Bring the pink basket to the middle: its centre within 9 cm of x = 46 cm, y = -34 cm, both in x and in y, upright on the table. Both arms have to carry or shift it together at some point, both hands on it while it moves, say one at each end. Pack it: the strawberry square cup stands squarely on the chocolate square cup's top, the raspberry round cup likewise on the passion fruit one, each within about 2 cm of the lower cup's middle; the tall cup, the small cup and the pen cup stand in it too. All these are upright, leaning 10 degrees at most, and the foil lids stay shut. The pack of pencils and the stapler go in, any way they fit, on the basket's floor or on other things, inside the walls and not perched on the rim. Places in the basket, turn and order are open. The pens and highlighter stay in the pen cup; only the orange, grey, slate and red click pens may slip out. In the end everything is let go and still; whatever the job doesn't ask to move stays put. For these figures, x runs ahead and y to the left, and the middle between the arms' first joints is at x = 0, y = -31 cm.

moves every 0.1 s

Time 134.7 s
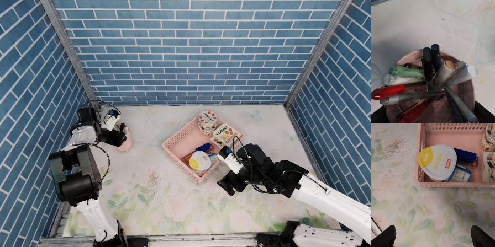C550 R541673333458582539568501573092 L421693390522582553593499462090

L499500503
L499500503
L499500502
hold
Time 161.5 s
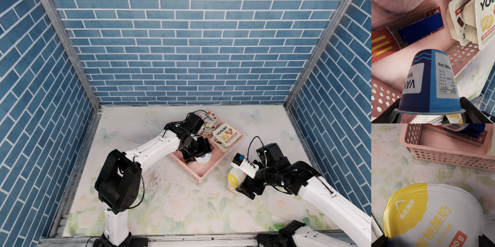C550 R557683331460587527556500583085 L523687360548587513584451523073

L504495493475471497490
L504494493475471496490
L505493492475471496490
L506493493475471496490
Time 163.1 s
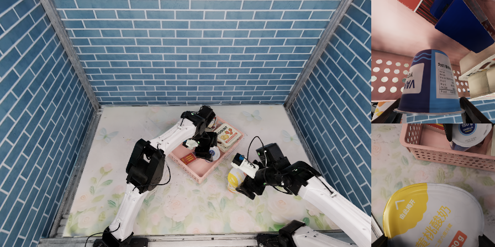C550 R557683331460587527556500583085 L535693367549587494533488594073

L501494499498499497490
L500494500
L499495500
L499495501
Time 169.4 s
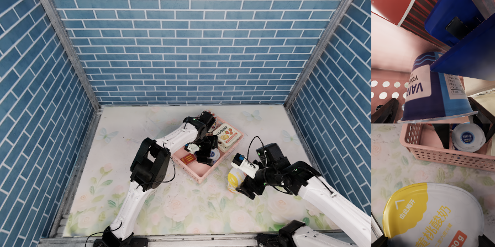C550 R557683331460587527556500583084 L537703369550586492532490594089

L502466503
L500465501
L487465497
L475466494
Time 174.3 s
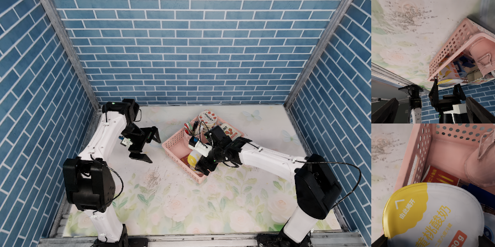C550 R519693357457587526550499586084 L473671355551586494531488594089

R505509496498500498490
R503505497
R502503498
R501501499
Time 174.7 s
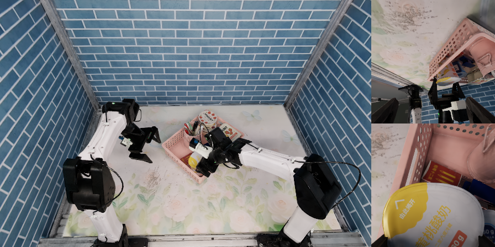C550 R520695356458588524550500586084 L473671355551586494531488594089

hold
hold
hold
R500500500500500500514
R500500500500500500509
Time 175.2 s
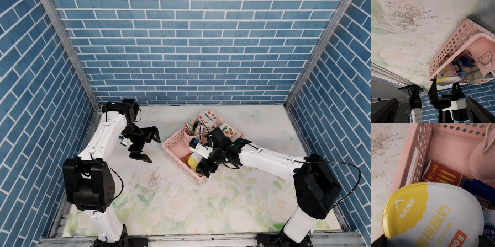C550 R520695356458588524550500586085 L473671355551586494531488594089

R500500500500500500507
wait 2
R501501498
R507496495
R512491492
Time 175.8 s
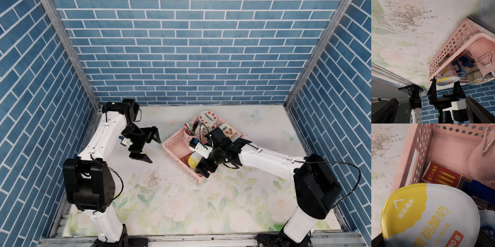C550 R520695356458587525550500586092 L473671355551586494531488594089

R519474486499501500500
R526458482500502501500
R544451473501507502500
R559455464502512503500
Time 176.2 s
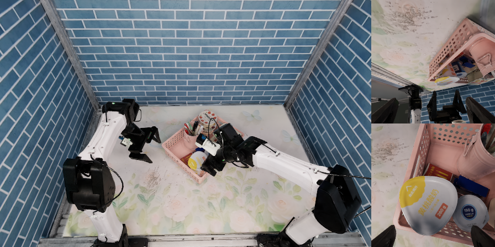C550 R527681353455584531553498585092 L473671355551586494531488594089

R570466455500514502500
R572473453499516501500
R561482461498515500500
R551490467496513499500
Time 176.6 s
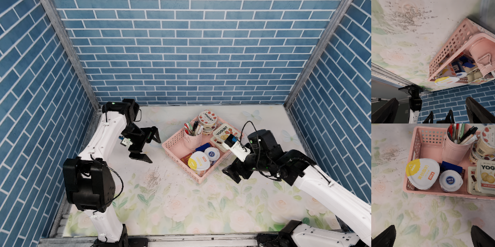C550 R546666341453578542564497576092 L473671355551586494531488594089

R533503478494509497500
R520512486493506496500
R511516490493503495500
R509515493494502496500
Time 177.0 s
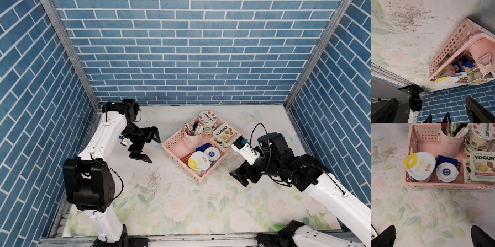C550 R551665338455578543568498574092 L473671355551586494531488594089

R508512495495502496500
R507511496496502497500
R505509496496502497500
R504506497497502498500
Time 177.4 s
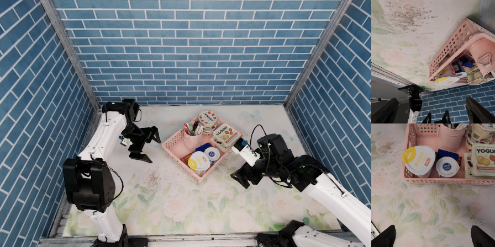C550 R553668337458581541568499573092 L473671355551586494531488594089

R502503499
hold
hold
hold
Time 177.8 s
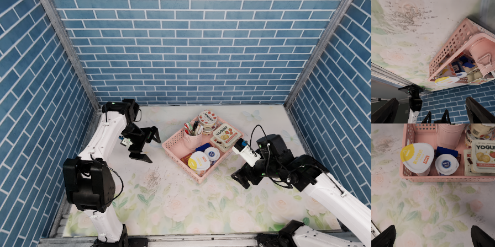C550 R553668337459582540569499572092 L473671355551586494531488594089

hold
hold
hold
hold
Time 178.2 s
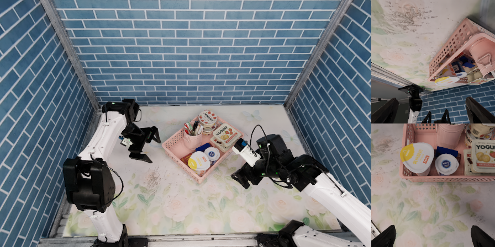C550 R553668337459582540569499572092 L473671355551586494531488594089

hold
hold
hold
hold
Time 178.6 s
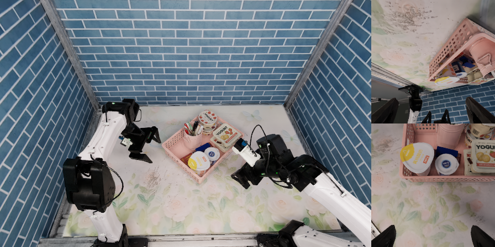C550 R553668337459582540569499572092 L473671355551586494531488594089

hold
hold
hold
hold
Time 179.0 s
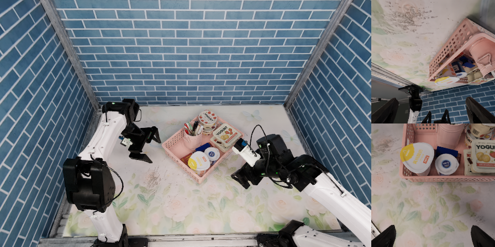C550 R553668337459582540569499572092 L473671355551586494531488594089

done
